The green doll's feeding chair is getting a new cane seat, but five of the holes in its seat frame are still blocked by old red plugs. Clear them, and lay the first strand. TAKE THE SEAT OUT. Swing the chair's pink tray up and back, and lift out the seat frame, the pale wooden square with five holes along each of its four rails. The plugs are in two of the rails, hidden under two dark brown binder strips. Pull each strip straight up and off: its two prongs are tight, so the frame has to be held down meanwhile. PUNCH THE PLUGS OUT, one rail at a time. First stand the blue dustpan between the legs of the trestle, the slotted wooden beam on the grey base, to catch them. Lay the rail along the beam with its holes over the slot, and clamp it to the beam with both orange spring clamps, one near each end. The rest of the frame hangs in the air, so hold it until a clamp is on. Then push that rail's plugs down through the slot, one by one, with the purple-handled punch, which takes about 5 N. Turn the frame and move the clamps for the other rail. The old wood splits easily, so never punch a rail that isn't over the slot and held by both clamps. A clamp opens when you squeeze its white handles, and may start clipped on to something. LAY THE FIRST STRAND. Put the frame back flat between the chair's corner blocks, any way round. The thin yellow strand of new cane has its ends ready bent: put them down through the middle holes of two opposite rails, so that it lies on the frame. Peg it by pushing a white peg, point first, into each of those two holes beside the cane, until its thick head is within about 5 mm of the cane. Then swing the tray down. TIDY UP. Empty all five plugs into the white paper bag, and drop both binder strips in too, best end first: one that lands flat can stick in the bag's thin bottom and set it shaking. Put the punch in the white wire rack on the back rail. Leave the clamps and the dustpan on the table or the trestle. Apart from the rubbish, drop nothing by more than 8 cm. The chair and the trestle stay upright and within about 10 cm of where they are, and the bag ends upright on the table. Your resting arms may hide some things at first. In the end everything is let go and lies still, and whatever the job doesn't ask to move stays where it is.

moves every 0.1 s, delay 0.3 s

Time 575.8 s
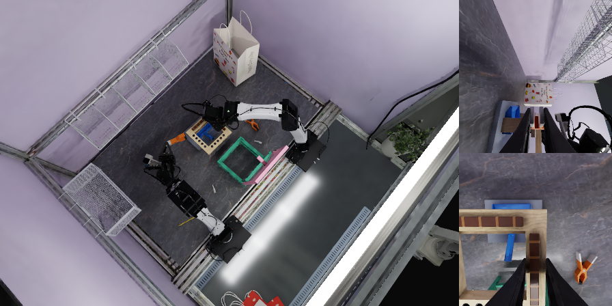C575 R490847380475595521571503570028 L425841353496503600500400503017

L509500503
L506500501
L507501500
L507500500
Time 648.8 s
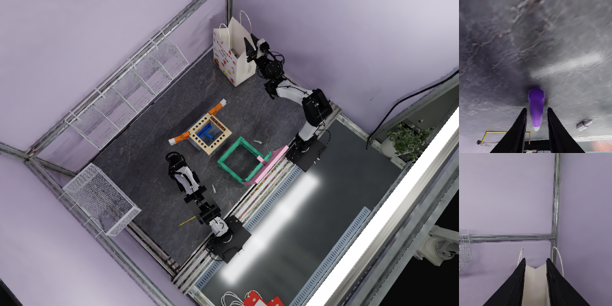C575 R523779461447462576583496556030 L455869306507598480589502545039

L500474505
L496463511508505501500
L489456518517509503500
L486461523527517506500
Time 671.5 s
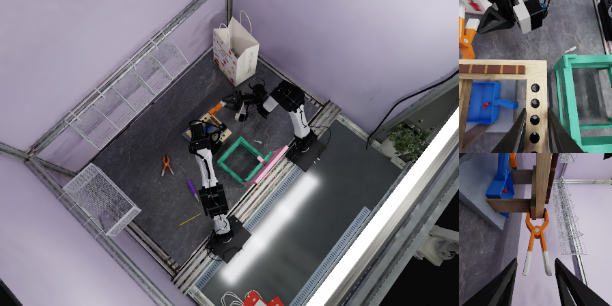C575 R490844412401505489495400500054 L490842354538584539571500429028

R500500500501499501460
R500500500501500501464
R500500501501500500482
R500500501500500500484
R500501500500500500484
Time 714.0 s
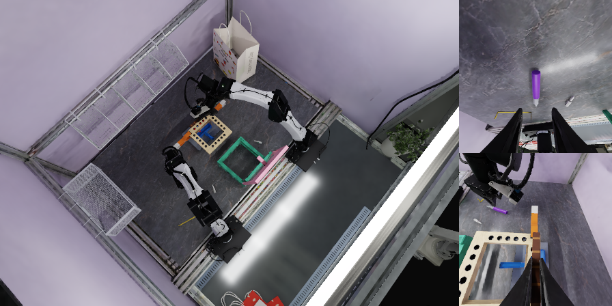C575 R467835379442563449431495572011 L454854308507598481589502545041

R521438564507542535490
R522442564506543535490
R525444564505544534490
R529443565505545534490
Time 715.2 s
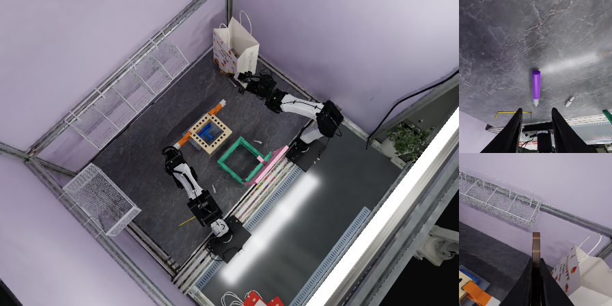C575 R504793428415494553552470580011 L454854308507598481589502545041

R545471571505517532490
R526473564506511527490
R509475558507507523490
R492484547506503516490
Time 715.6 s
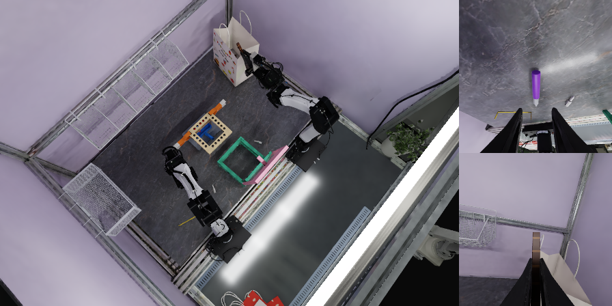C575 R520786452437471572578485561011 L454854308507598481589502545041

R483496540503501510490
R485502528502501506490
R491503521501501505490
R497503513500501504490
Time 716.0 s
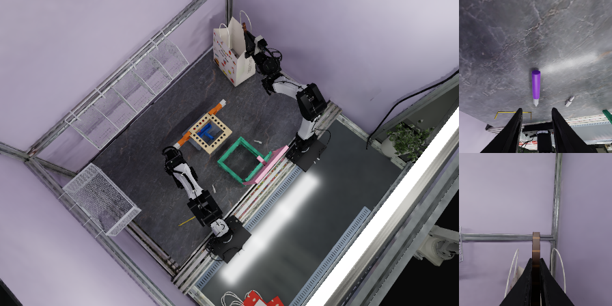C575 R519781470447458574583494556011 L454854308507598481589502545041

R500502509500501503490
R501502506500501503490
R501502506500501503490
R501503506
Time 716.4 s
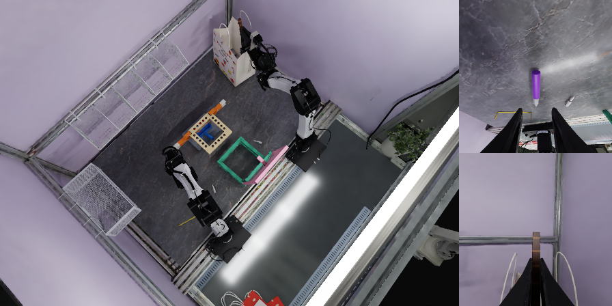C575 R517781473448457573583495556011 L454854308507598481589502545041

R501503507
R500504506
R500503504
R501501502
hold
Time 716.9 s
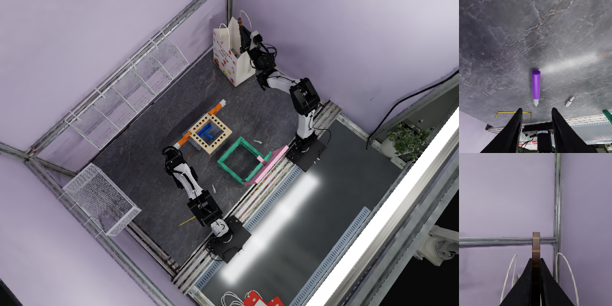C575 R516781474448456573583496556011 L454854308507598481589502545041

hold
hold
hold
hold
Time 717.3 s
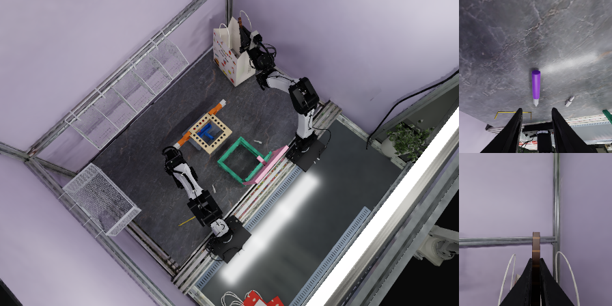C575 R517781475449455574583497556011 L454854308507598481589502545041

hold
R500501500500500499520 L501511497
R500501500500500499520 L501522493
R500501500500500499517 L503532490500500500492
L504536490500500500492
R504499492 L501531495502500501495
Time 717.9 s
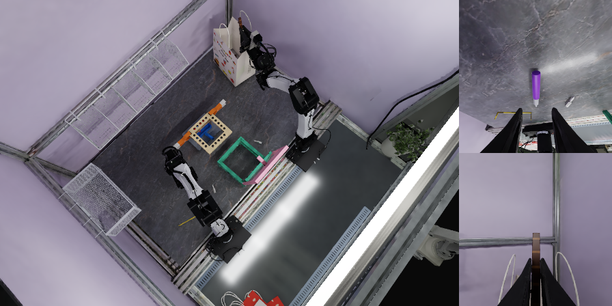C575 R517781475449455574583498556030 L455856308507598481589502545041

R509497484 L498527498502500502500
R512496479 L497521500
R515490476 L497517500
R514485479 L498514499
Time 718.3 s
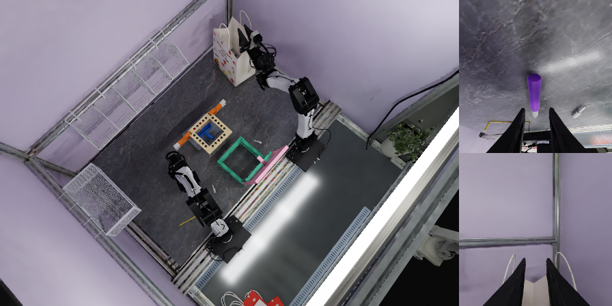C575 R517782474449456574583497556030 L457866305508598480589502546033

R511488482 L498512498
R507495488 L499509497500501500495
R504499491 L500507496500501500495
R503499493 L500505495
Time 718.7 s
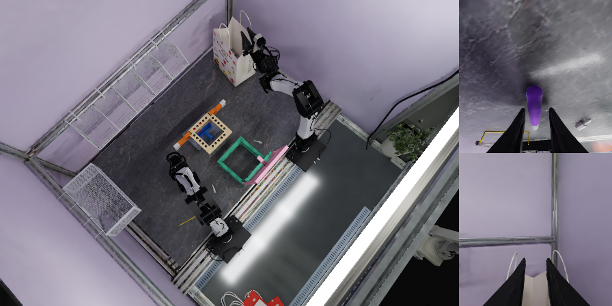C575 R521780469449455574583498556030 L456869306507598482589502546033

R503498493 L501504495
R504498494 L500503495
R504498494 L501503495
R503497494 L501503495499500500495
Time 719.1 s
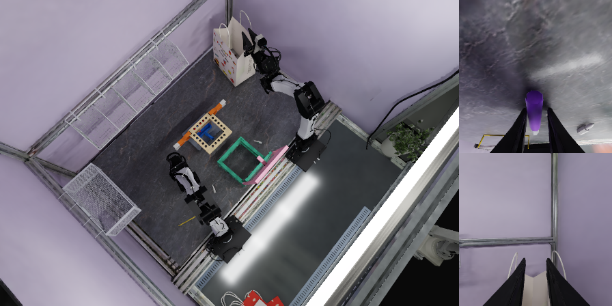C575 R521780469449455574583498556030 L456870306507598482589502546029

R502497496 L501503495499500500495
R501499498 L500502496
L500502496
R499502501 L500502496
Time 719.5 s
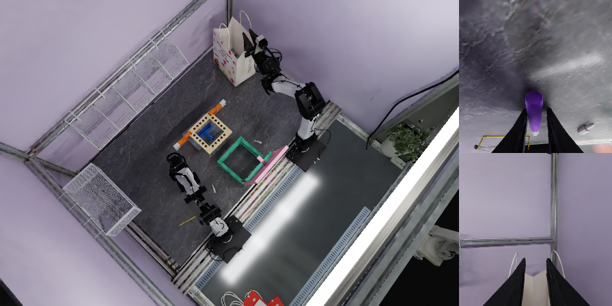C575 R522779467449455574583497556030 L456871306507598483589502545025

L500503496
L500503496499500500476
L500502496499500500476
L500500496499500500485
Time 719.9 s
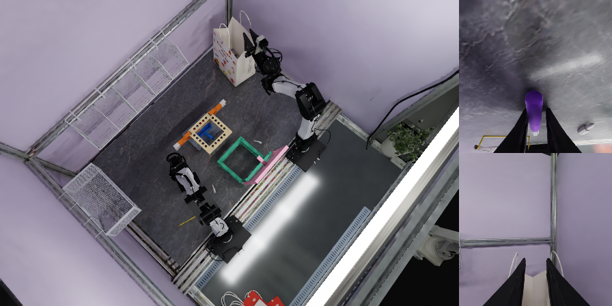C575 R522779467449455574583497555030 L456871306507598483589501545024

L501500496499500500485
L501500496499500500485
L501487496
L501474497
L500459500504501499490
L496444507511503499490
L491436517525506499490
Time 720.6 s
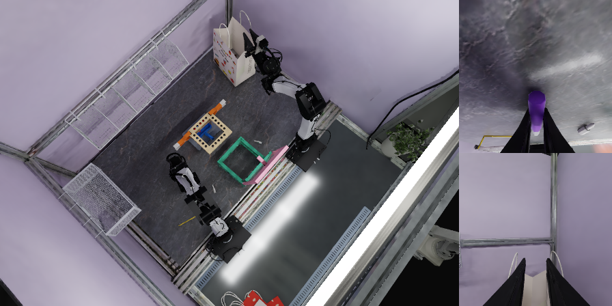C575 R522779467450455574583497555030 L456870305508598481589501545016

L490434523535510497490
L492437528541513495490
L493438534545516495490
L493438541548518496490
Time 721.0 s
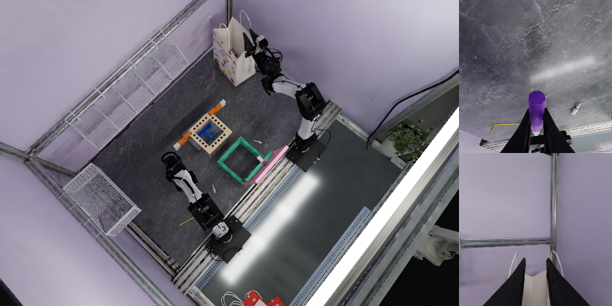C575 R522779467449455574583497555030 L452855307507600498590494543016

L493436546550520497490
L492434553552522500490
L492432558553523503490
L494434564553525505490
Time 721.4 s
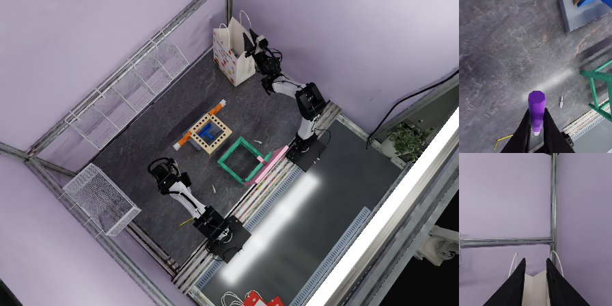C575 R522779467449455574583497555030 L449841311517593534592473528016

L495437567553527506490
L494442569552528508490
L495443569551528510490
L495444568549527511490
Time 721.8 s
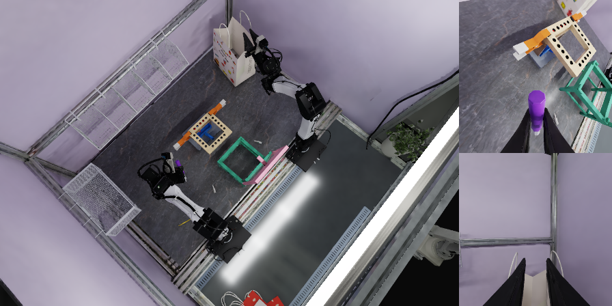C575 R522779467449455574583497555030 L446828325527570566594467496016

L498444567548526512490
L501452560540522510490
L502460552533518509490
L503469547524513506490
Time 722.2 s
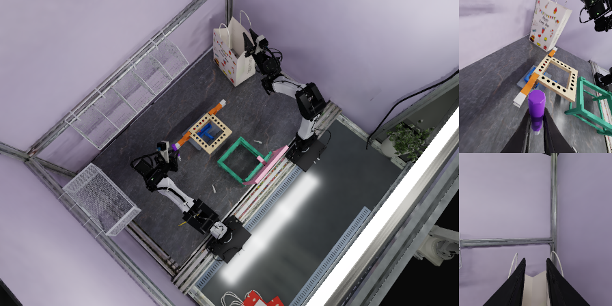C575 R522779467450455574583497555030 L441821345541539582591482462016

L503476545518510505490
L503482542513507503490
L503487541510505503490
L503487531508504502490
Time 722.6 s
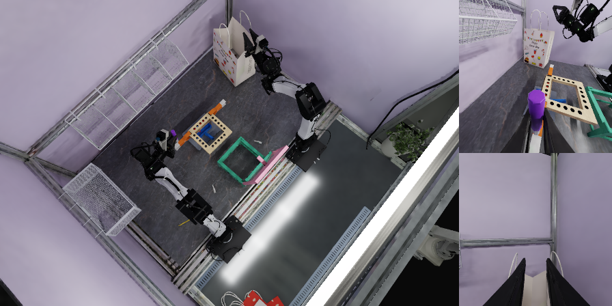C575 R522779467449455574583497555030 L441819357548526584587493452016

L502486524507503502490
L501484515506502503490
L500483510506501503490
L501484508506501503490
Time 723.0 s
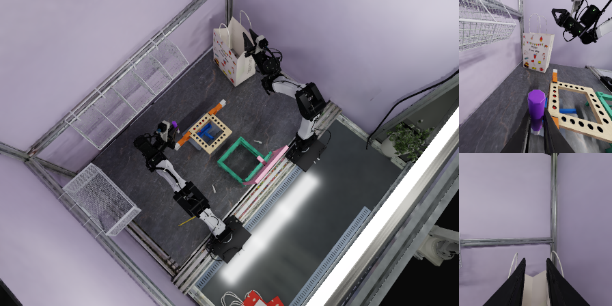C575 R522779467449455574583497555030 L442821367551523583586494449016

L502485507505502503490
L503487506505502503490
L503487506505502502490
L503489505504502502490
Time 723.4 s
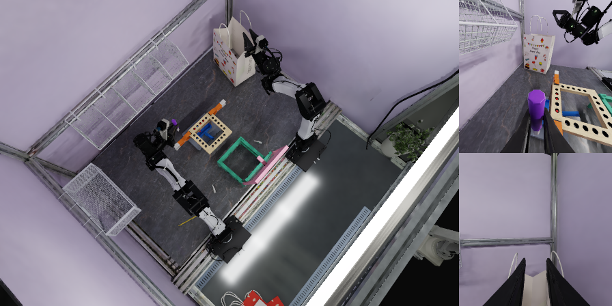C575 R522779467449455574583497555030 L441820368550522584586495449016

L502491504503502501490
L501494502
hold
L501502499
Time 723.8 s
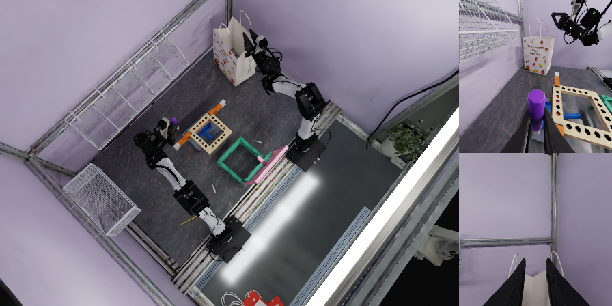C575 R522779467449455574583497555030 L441817369550521584586499449016

L501502499
L501501499
hold
hold
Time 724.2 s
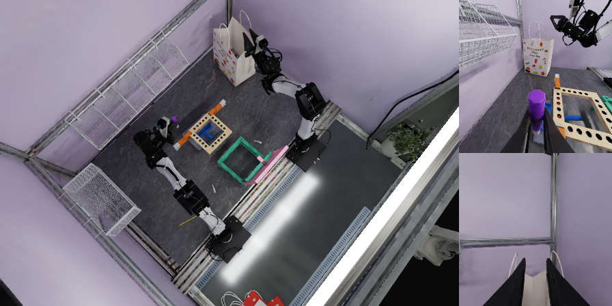C575 R522779467449455574583497555030 L441817370551520584585499448016

L512500499
L525500500500499500490
L538500500
L545492501502498501490
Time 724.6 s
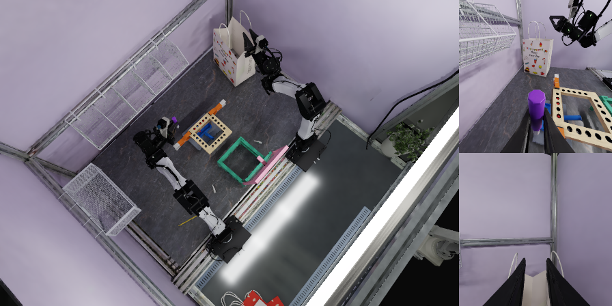C575 R522779467449455574583497555030 L442817370552520583585499447016

L540480502505497504490
L533477501507495505490
L526485499504498501490
L514494500503497502490
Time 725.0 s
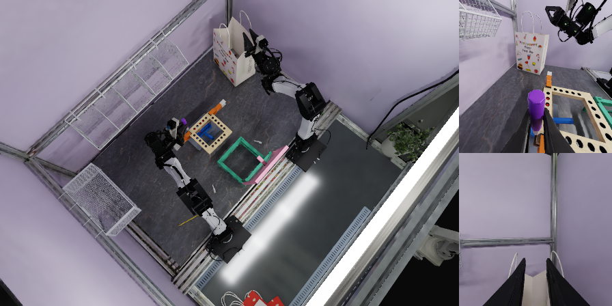C575 R522779467449455574583497555030 L454822370552521583585496448016

L500494500503496503490
L494493498503495503490
L495492498502495503490
L495493497502496502490
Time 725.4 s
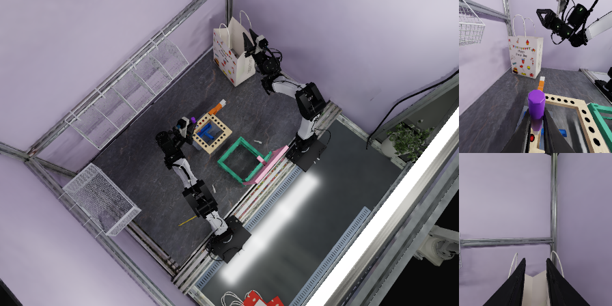C575 R522779467449455574583497555030 L463821370555519581583496445016

L495496497502496502490
L496498497502496502490
L496499497501497502490
L496499498501497502490
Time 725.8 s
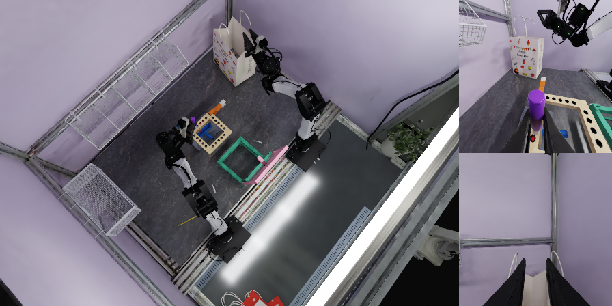C575 R522779467449455574583497555030 L462822371554519582584497446016

L496501498501497502490
L496503498501497502490
L495507498500497502490
L495511498499496501490
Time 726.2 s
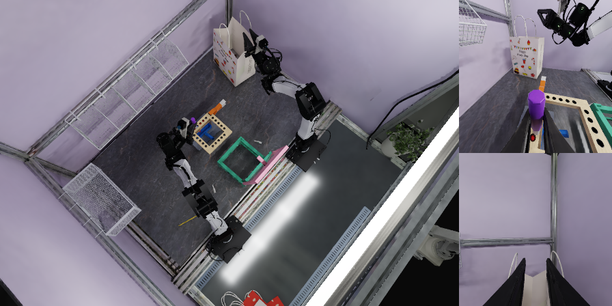C575 R522779467449455574583497555030 L462822371554518582584498446016

L495517498496496500490
L494524497494495499490
L494530497491494497490
L494535497489494496490
